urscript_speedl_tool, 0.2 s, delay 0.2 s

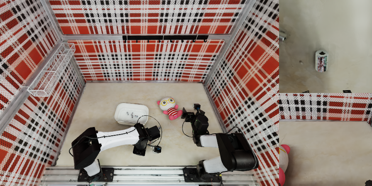R 358 770 492, 7 22 97, 100 -4 -6, 87. L 3 822 237, -2 100 0, -21 -1 -98, 33. Camera 886, 0 77 64, 100 0 0

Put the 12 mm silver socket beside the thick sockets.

speedl(in_tool([0.000, 0.000, 0.000, 0.00, 0.00, 0.00]), a=5) # right
rq_move(0) # right
speedl(in_tool([-0.002, 0.000, 0.002, 0.00, 0.00, 0.00]), a=5) # left
rq_move(157) # left
